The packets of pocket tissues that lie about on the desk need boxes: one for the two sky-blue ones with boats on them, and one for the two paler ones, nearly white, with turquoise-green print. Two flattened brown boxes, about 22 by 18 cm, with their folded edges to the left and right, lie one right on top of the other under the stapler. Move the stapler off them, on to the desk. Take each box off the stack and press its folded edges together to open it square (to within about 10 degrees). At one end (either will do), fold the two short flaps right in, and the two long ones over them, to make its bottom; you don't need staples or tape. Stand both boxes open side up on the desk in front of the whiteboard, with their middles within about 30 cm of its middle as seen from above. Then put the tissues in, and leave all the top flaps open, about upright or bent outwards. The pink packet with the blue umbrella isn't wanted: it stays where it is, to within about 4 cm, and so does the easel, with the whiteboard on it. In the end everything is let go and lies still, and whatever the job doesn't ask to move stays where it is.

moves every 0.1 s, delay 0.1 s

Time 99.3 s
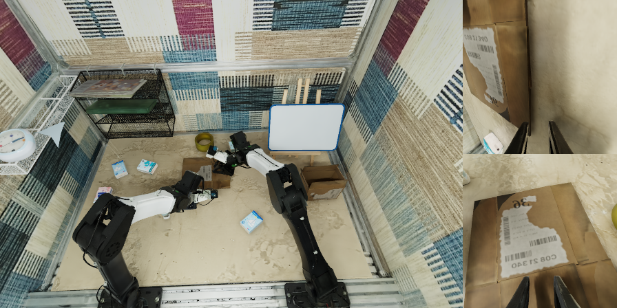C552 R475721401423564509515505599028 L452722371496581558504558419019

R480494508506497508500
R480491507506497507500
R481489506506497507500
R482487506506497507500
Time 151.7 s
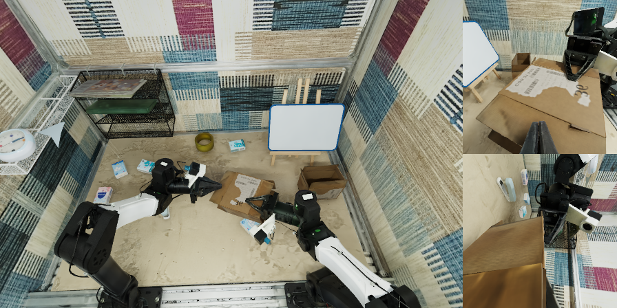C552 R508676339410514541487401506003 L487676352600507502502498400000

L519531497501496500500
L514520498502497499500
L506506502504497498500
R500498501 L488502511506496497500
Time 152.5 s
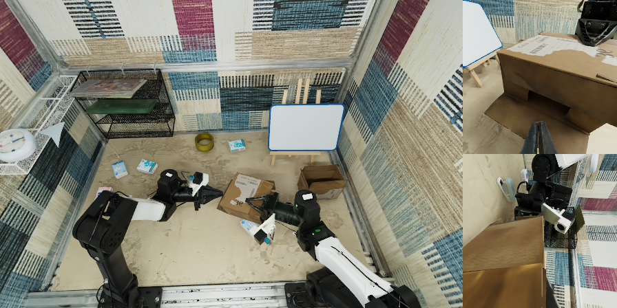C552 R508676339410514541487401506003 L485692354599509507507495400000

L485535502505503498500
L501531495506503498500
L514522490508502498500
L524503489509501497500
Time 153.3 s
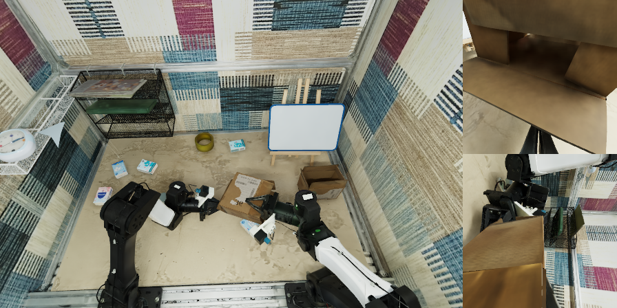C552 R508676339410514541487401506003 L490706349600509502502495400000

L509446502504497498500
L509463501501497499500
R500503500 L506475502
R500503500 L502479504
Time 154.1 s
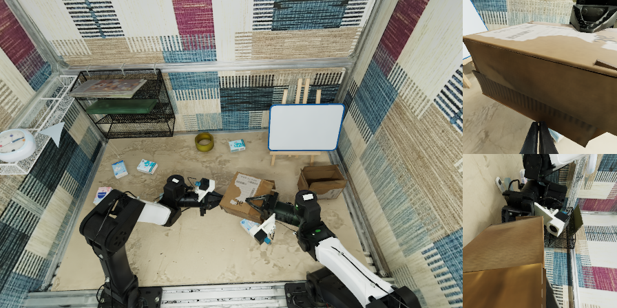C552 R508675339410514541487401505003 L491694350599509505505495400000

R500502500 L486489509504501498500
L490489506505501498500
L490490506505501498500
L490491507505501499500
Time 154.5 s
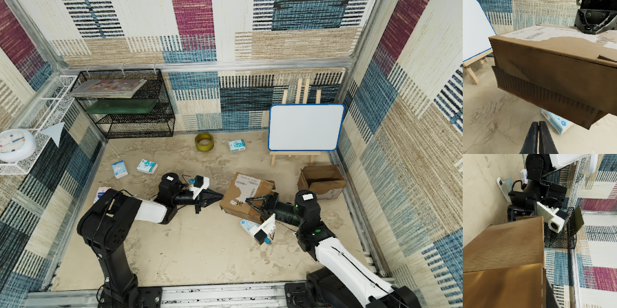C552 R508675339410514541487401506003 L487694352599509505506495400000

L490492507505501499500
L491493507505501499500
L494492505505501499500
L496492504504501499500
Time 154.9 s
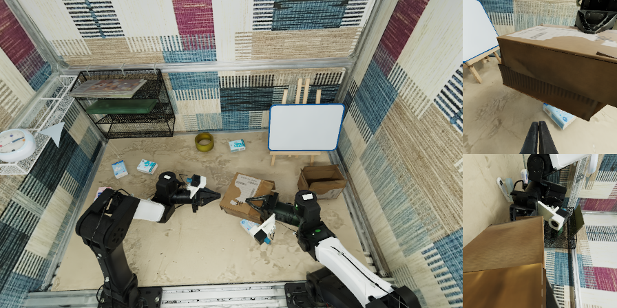C552 R508676339410514541487401506003 L484694353600508505506495400000

L498492504504501499500
L498492504504500499500
L498491505504500499500
L498492505504500499500
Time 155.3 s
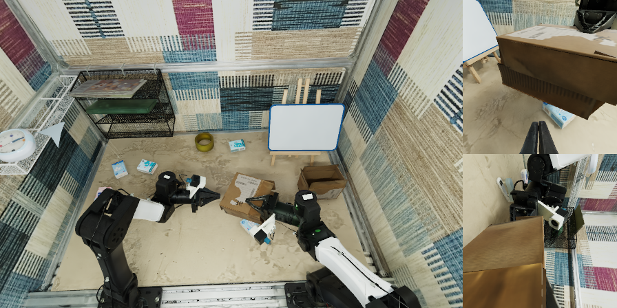C552 R508676339410514541487401506003 L484694353600508505505495400000

L498492504504500499500
L499494503503500499500
L500496501
L500496500
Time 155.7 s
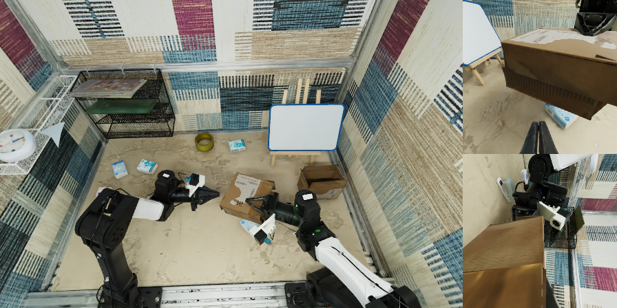C552 R508676339410514541487401506003 L484693354600508505505497400000

L500497500
L500497500
L500497500
L500497500
L500497500
L500498500
hold
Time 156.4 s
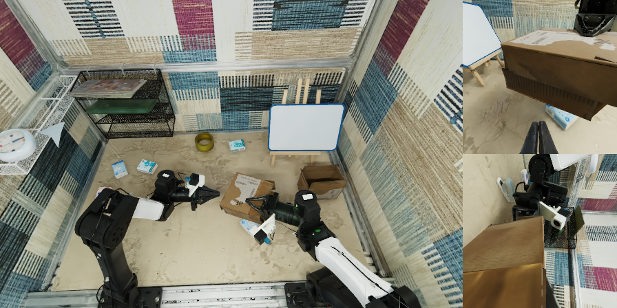C552 R508676339410514541487401506003 L484693354600507505505498400000

hold
L507500511
L515501522
L522503532
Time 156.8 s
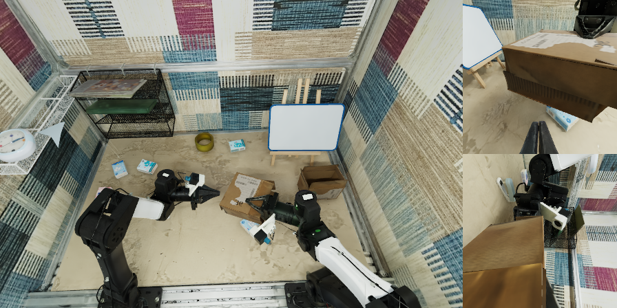C552 R508676339410514541487401506003 L484691356600506505505501400000

L524515535496499501500
L526523532492499503500
L526524532491499503500
L526521531491499503500
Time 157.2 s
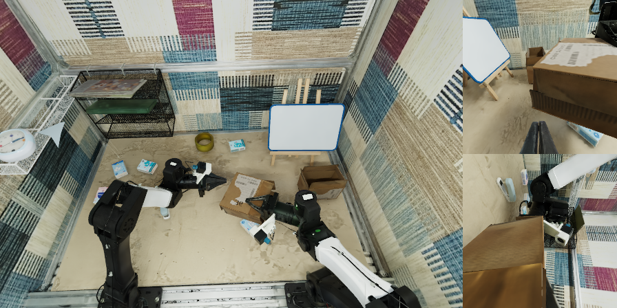C552 R508676339410514541487401506003 L491689367600504504504507400000

L526521530491498503500
L527521519491498503500
L529521509490498503500
L530520500491498503500
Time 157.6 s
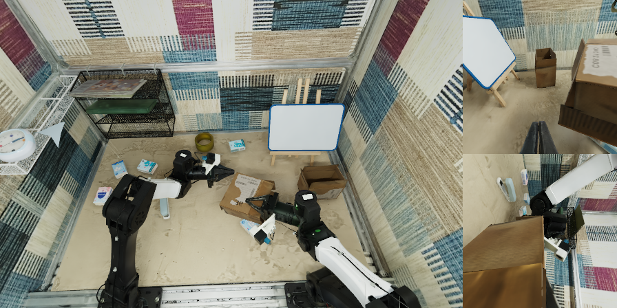C552 R508676339410514541487401506003 L498689375600504504504507400000

L531519498491498503500
L520519496492498503500
L509520495492497503500
L500522493492497504500
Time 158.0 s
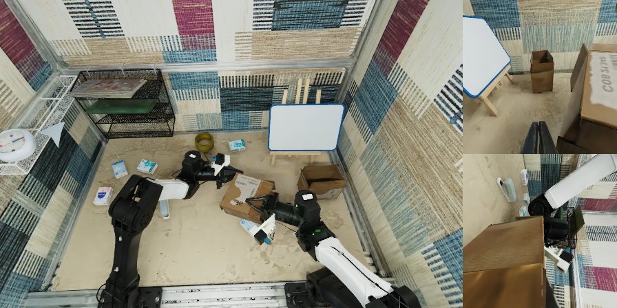C552 R508676339410514541487401506003 L506688373600504503503506400000

L497522489492497504500
L496517486494498503500
L496509486496498502500
L498501490
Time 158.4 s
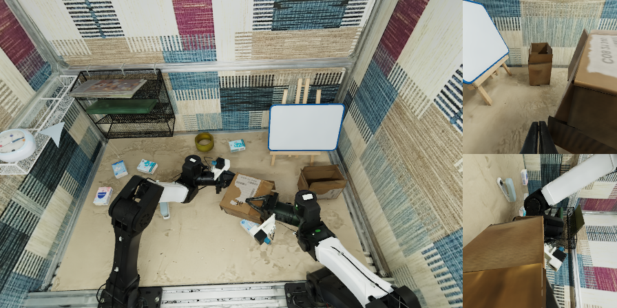C552 R508676339410514541487401506003 L505694371600507504504500400000

L500498493
L502499496
L502501496
L502503496
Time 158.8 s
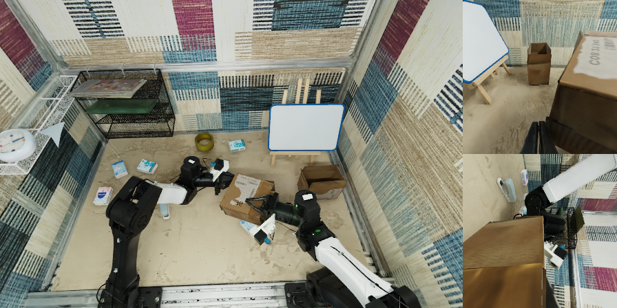C552 R508676339410514541487401506003 L504693370600507505505500400000

L502503496
L496504504
L491503511
L488503516
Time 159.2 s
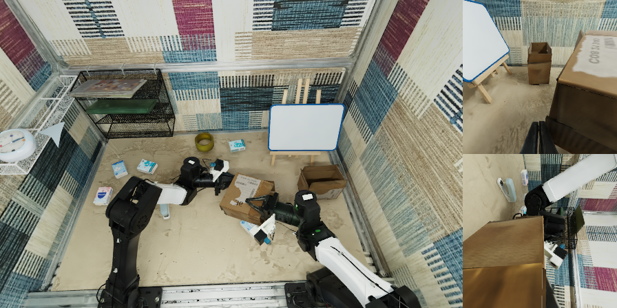C552 R508676339410514541487401506003 L504693369600507506506500400000

L485503515
L484505514
L485509509497501501500
L488510506497502501500
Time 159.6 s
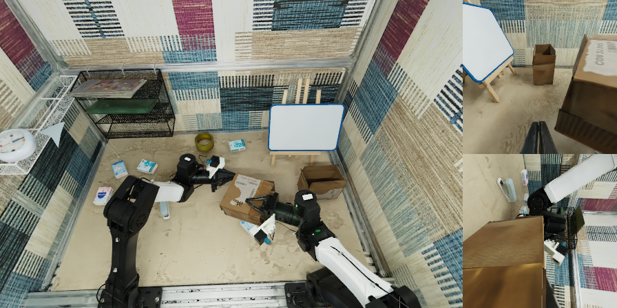C552 R508676339410514541487401506003 L500692373600506507507501400000

L490510505498502501500
L489510505
L489510506
L490510506
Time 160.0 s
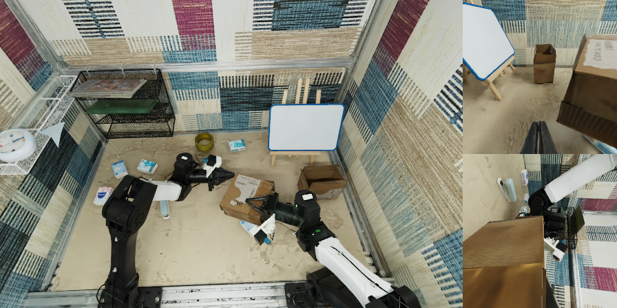C552 R508676339410514541487401506003 L497692374600506506506501400000

L493510505
L495510503
L497509503
L497509503
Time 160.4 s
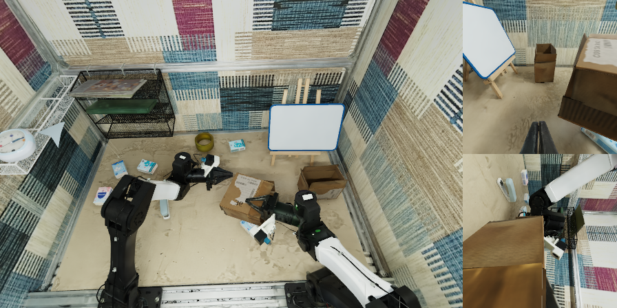C552 R508676339410514541487401506003 L496692374600506506506501400000

L497509503
L497509504
L497509504
L498508503
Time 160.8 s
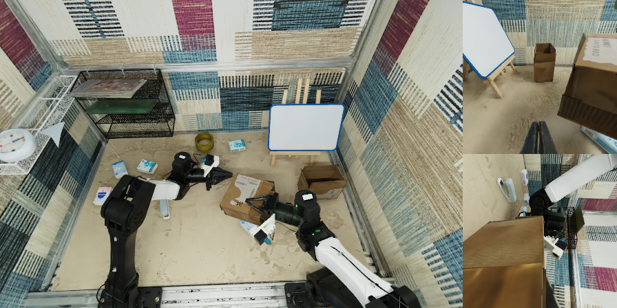C552 R508676339410514541487401506003 L495692374600506505505501400000

L500508501
L501507500
L501503500
hold
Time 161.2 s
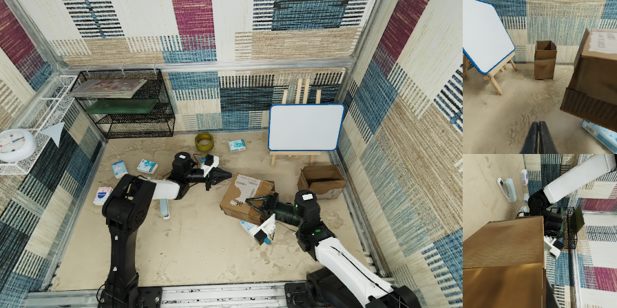C552 R508676339410514541487401506003 L495694375600507505505499400000

hold
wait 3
L514499500
L527499500
L535498497
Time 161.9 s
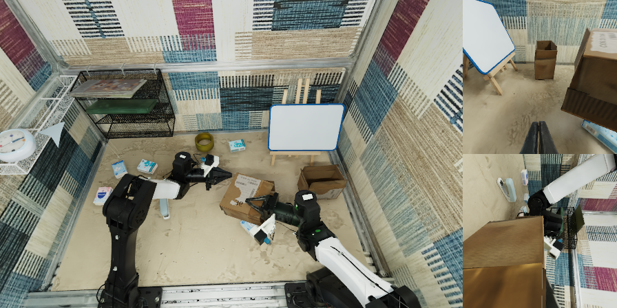C552 R508676339410514541487401506003 L496694376600507505505500400000

L539499492
L524500490498498500500
L508501492497496500500
L496502492497496500500
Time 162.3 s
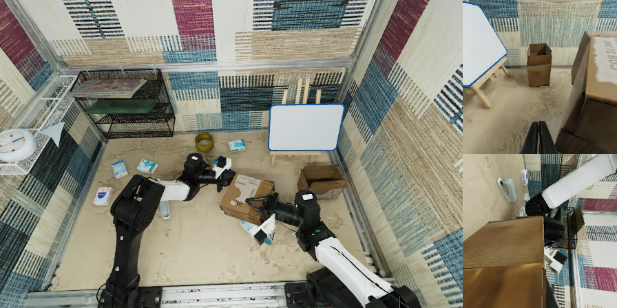C552 R508676339410514541487401506003 L507693372600507502502501400000

L493502489498496500500
L491497487499497500500
L492489487501497499500
L493483491503497498500
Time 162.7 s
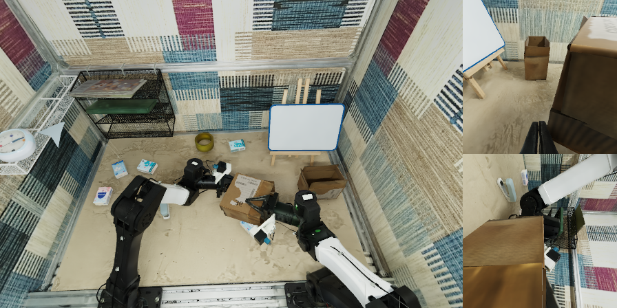C552 R508676339410514541487401507003 L505698368600509503503496400000

L496482495503498497500
L497482498504498497500
L497484498503498498500
L497485498502498498500
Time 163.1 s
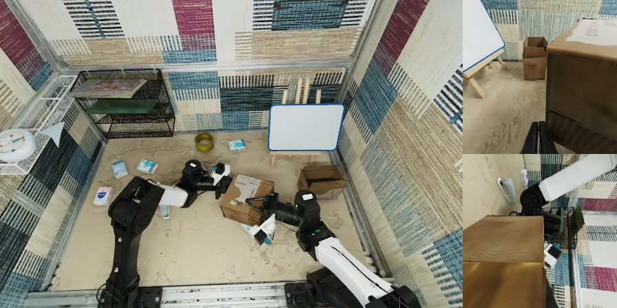C552 R508676339410514541487401506003 L504697367600509504504497400000

L497486498502498498500
L494487509502499498500
L492491518
L492496522
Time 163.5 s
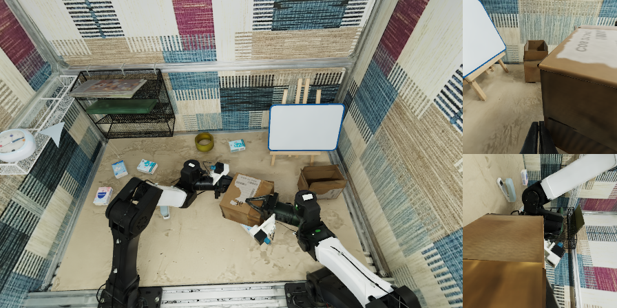C552 R508676339410514541487401506003 L504695367600507505505499400000

L488500520
L488510512497501501500
L489518505495502503500
L491518503495502503500
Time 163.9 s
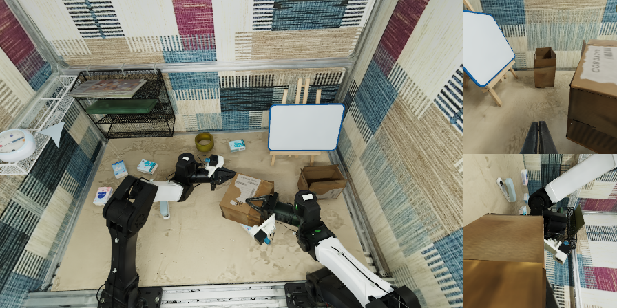C552 R508676339410514541487401506003 L500690373600504507507503400000

L492518503495502503500
L492516503496502502500
L492516504496502502500
L492515504497502502500
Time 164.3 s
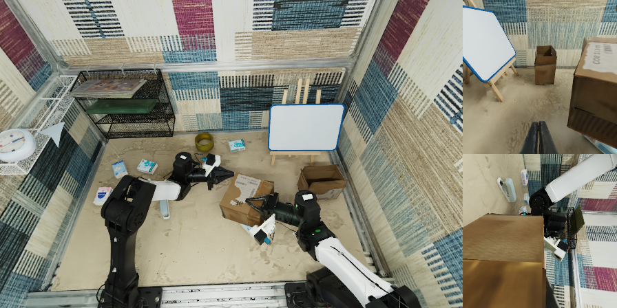C552 R508676339410514541487401506003 L497690374600505507507502400000

L495515503497502502500
L498515502497502502500
L501514501497502502500
L501514501497501502500
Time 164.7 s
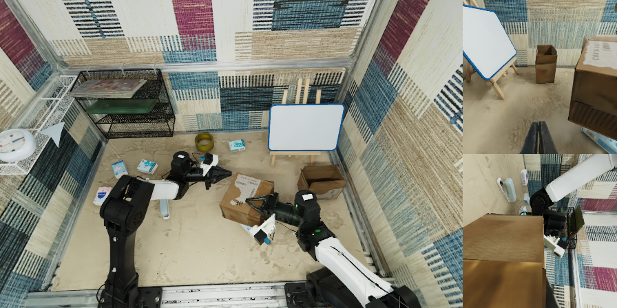C552 R508676339410514541487401506003 L495691375600506506506501400000

L501514501497501502500
L501513501498501501500
L501513501
L501511501
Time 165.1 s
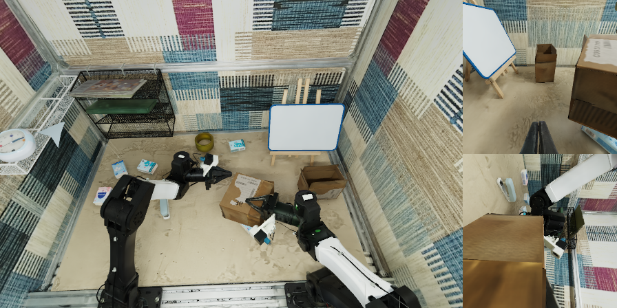C552 R508676339410514541487401506003 L495692375600506506506500400000

L500505501
hold
L500497500
hold
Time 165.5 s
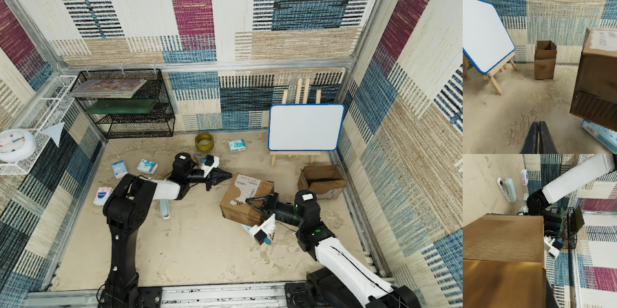C552 R508676339410514541487401506003 L495695375600507505505499400000

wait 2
R501500513494504498500 L491495499
R501500525487508496500 L481491499
R502498536482512494500 L473488498
R504498538479514494500 L470484495
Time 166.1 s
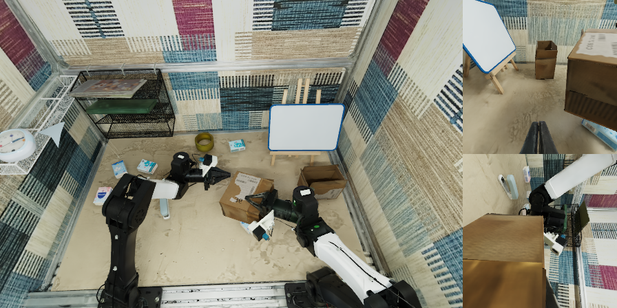C552 R508675343412519543485402512003 L492695376600507506506499400000

R506504536477515494500 L471480492
R508511534474515493500 L473478490
R510514532474516492500 L468486495497497504514
R512513531474516492500 L463495500494492507509
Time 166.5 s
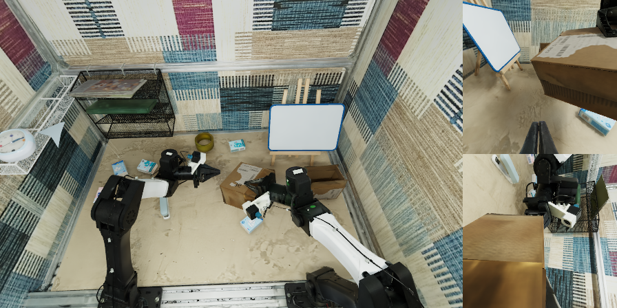C552 R508673355419532549482407532003 L483690377600507507507500400002

R513513529475516492500 L459501505491487510511
R514514527474516491500 L458507507489485511500
R516516524474517491500 L458511508488483512511
R517517521475517490500 L458513508487482513508
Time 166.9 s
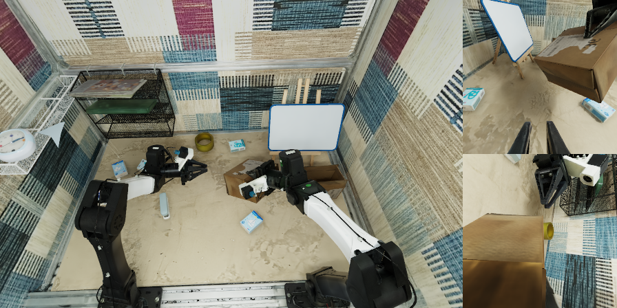C552 R510674366430549552481417553003 L469689380597515519520495402016

R519519517475517489500 L457511509488482513512
R520521515475517489500 L456509510489482514508
R522522513475517488500 L456506512490482514512
R523523510475517488500 L456503512491482514508
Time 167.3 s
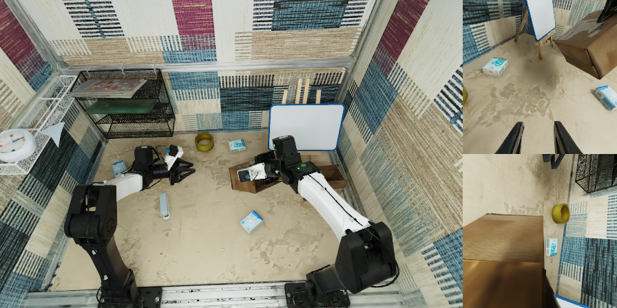C552 R514677374443565550483431570003 L456693385590529533538487408031

R524523507475517487500 L456503511491482514512
R525524505476516487500 L456503511491482513508
R527526502476516486500 L456503512491482513512
R528527499476516485500 L455503512491482514508
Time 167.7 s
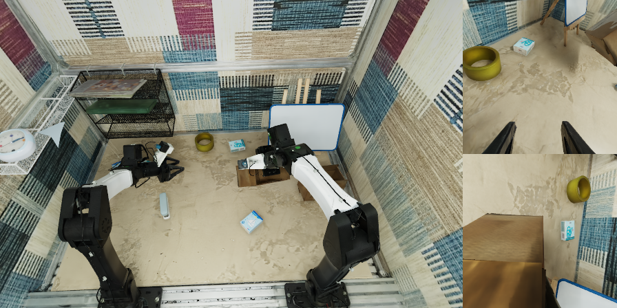C552 R519681380459580544487447584003 L442696390579543545555484418046

R529528496476516484500 L455503512491482514512
R530528493476516484500 L454504511490482514509
R531529491477516483500 L454507510489481513512
R532529489477515482500 L453511510489481513508
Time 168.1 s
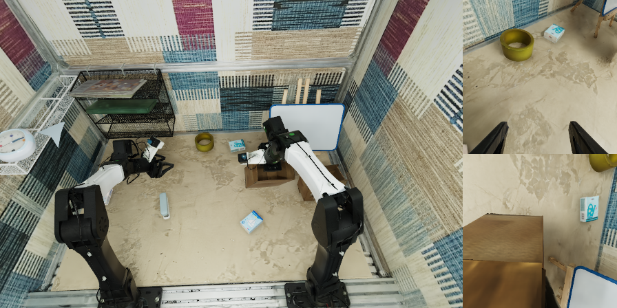C552 R526687383477592533493465593003 L428696395564555554571487430062

R528532489476513483500 L453515510487481513512
R525534490476511485500 L453519510486480512508
R518539492476508488500 L452520510486480512512
R513542492476506490500 L452520508486479512508
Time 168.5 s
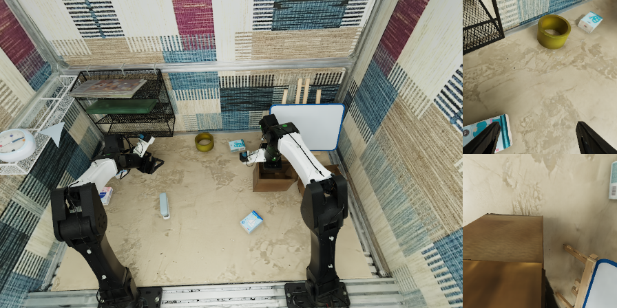C552 R531696386493598519500481598003 L415698400546566559583492444077

R509535489481504493500 L451518508486479512512
R508526486486503495500 L451517508486479511508
R508513483490502497500 L460525508488482509507
R507507485492502498500 L470534507490486507500
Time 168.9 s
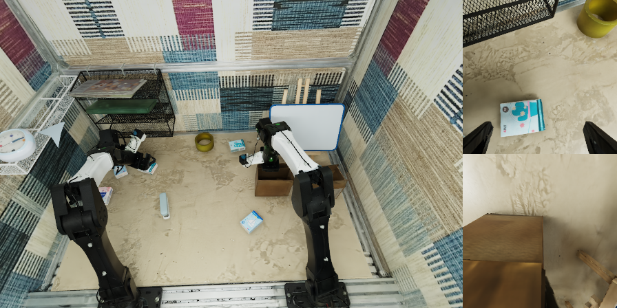C552 R532705387499600507502493600003 L401701405528576559592498460090

R507507485492502498526 L483530501492490504500
R507507485492502498526 L490520499494493502500
R507507485492502498516 L494505500498495501500
R506507485492502498500 L496500501499496501500
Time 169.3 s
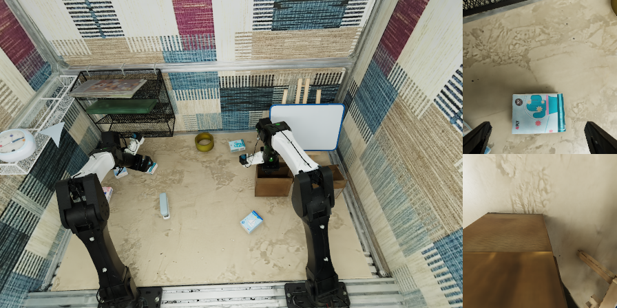C552 R533705387499600507502493600028 L396709406520581555594499467092

R506506486493501498500 L496499501499497501500
R504506489494501498500 L497499501499497501500
R502490492497500499500 L497500500
R501474495501500500500 L499501499
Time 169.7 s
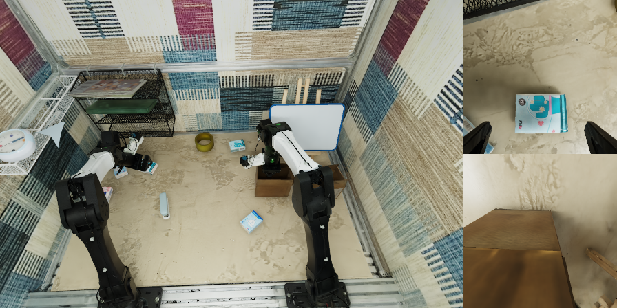C552 R534706384500600502503498600028 L395709406518581556595500469092

R500459498504500501500 L500502499
R499464502505500502500 L501502499
R499457501509500503500 L501501499
R499453500512499503500
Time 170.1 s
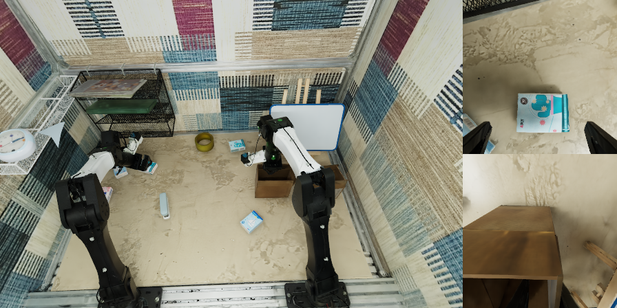C552 R534699383500600501503499600028 L395709406517581556595500470092

R499442500515499504500
R496438491515503507505
R493442482513506509505
R489456471511510512510
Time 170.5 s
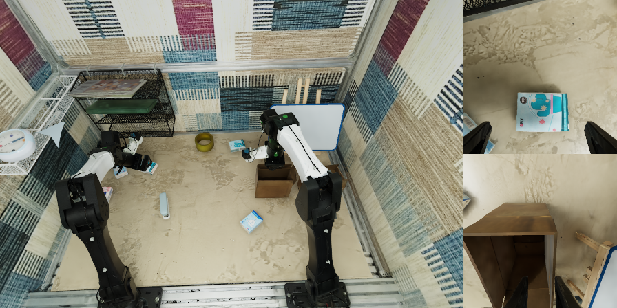C552 R535688382498600510505491599031 L395709406517582555595500470092

R485471464508513515508
R478483465508515518511
R472486472511515520508
R471490477513516521512
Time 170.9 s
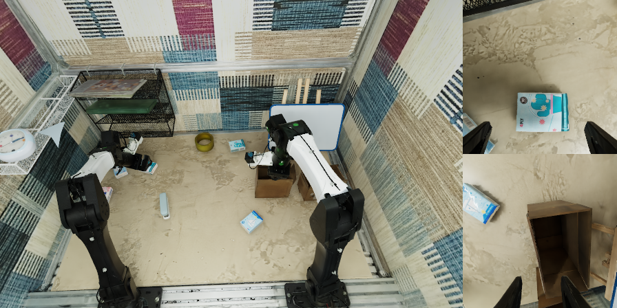C552 R535683367491599511520491598045 L395709406517582555595500470092

R471492480514517521508
R471496482514517521511
R470499484514517522508
R471503487514517522512
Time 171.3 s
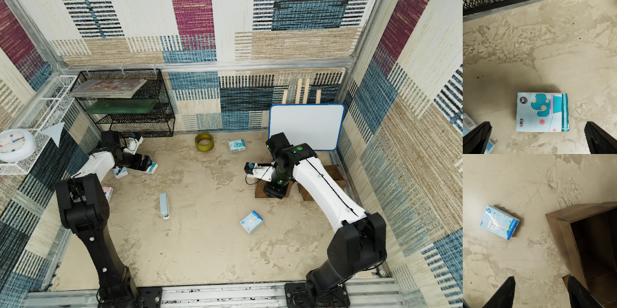C552 R530687354481597518538490592059 L395709406517582555595500470092

R472503489515518523508
R472505492515518523511
R472505494515518523508
R473506496515518524512
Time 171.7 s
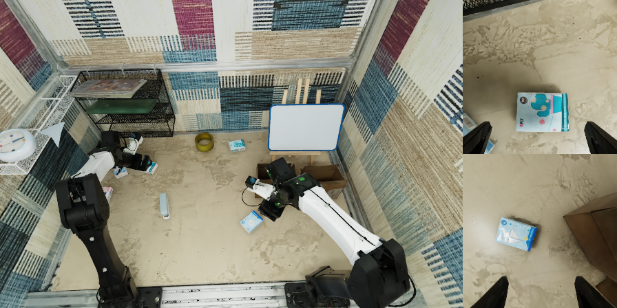C552 R527696343473593526554492584074 L395709406517582555595500470092

R474506498516518523508
R478496507515514519500
R478491510515513518508
R479489512515513518508
